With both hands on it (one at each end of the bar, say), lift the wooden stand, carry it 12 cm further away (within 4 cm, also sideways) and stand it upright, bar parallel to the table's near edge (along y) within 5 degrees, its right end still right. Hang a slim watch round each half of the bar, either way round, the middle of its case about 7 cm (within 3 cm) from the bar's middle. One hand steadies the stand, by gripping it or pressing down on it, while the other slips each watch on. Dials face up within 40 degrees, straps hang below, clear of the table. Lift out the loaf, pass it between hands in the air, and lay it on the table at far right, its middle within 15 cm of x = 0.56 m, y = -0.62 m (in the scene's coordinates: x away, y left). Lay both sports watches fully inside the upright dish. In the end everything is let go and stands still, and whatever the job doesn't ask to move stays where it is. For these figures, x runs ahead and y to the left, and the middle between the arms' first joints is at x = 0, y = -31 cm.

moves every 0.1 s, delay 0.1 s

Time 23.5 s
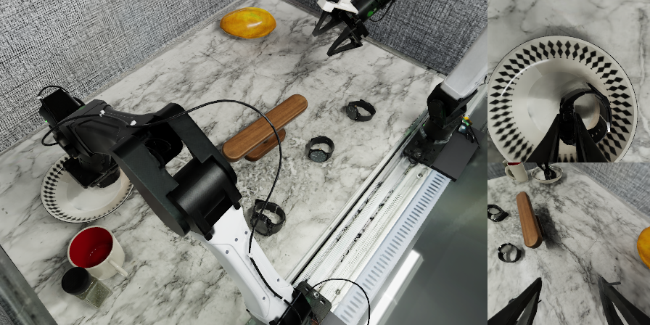C556 R548636432428565475468501595077 L417664351466592518561506579019

L499503502
L500503501
L502503499
L502503499
L502503499
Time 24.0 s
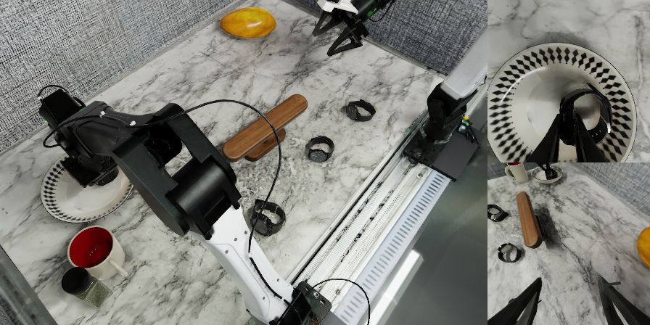C556 R548636432428565475468501595077 L417664352465592520561506579018

L502503499
L502503499
L502503499
L502503499
L502503499
L502502499
L502502499
L502502499
L502502499
L502502499
L502502499
L502502499
L502502498499500499518
L502502499500500499518
L501500499500500499512
L497491502
L494486505503500504500
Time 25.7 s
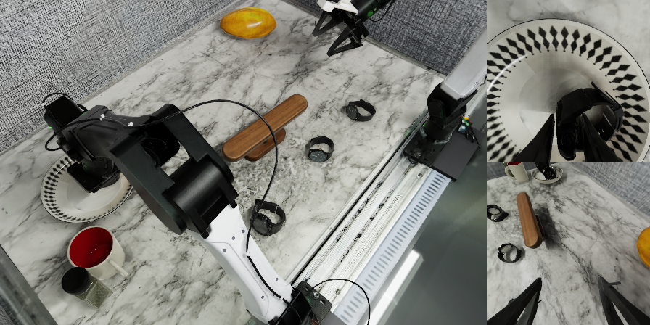C556 R548636432428565475468501595077 L419668351470594516562506579035

L493486505503500504500
L500471499502500502500
L506456495500499500500
L519444490499498500500
L529437488499497500500
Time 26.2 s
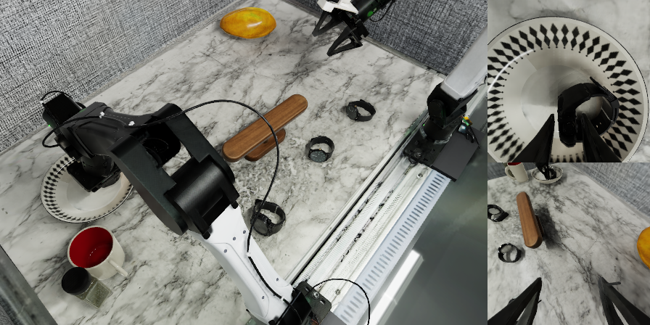C556 R548636432428565475468501595077 L420663349471594515562506579035

L551450482497496499500
L569469477494495496500
L582489470490494493506
L583498467488493492506
L580499466488492493506
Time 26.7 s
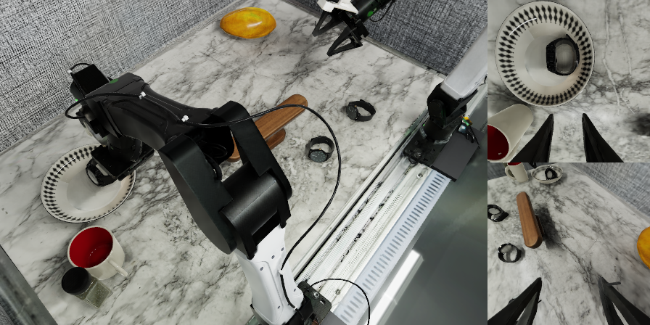C556 R548636432428565475468501595077 L443649345474596512562507579039

L579497465489491494500
L579497465490490495500
L579498465489490495500
L578501465489490494505
L577503464488489494505
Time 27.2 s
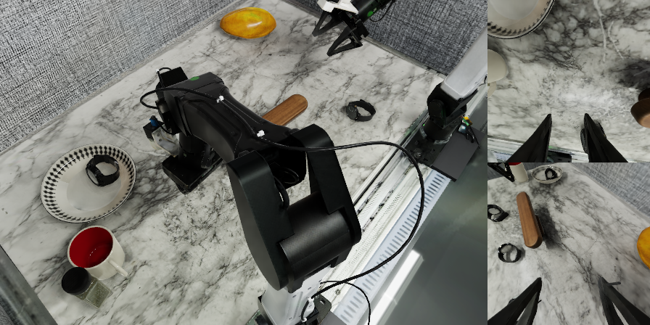C556 R548636432428565475468501595077 L477649337484599501561509579044

L575504464488490494505
L574503465489491494500
L557502472492494496500
L541501477493497497500
L520500483495496499500
